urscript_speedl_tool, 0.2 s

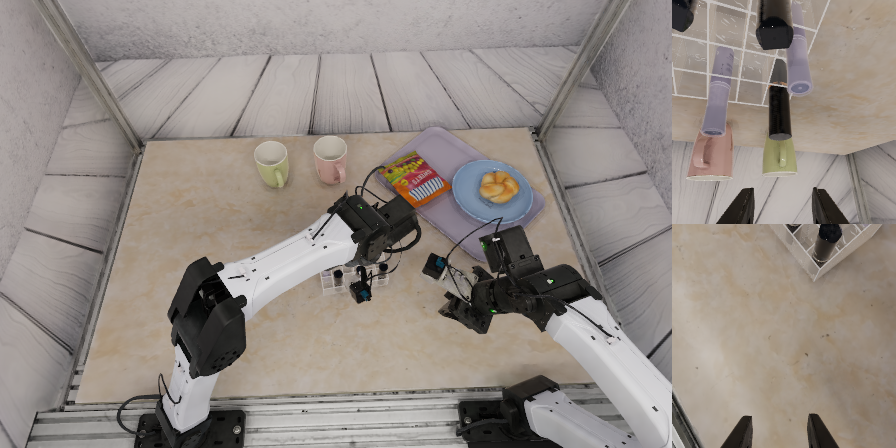R 205 736 279, -42 88 22, 48 1 88, 32. L -20 709 400, -32 80 51, -87 -4 -49, 32. Camera 873, -1 85 53, 100 1 0

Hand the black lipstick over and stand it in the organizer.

speedl(in_tool([0.000, 0.000, 0.000, 0.00, 0.00, 0.00]), a=5) # right
rq_move(167) # right
speedl(in_tool([0.000, -0.001, -0.009, 0.01, -0.01, 0.01]), a=5) # left
rq_move(166) # left
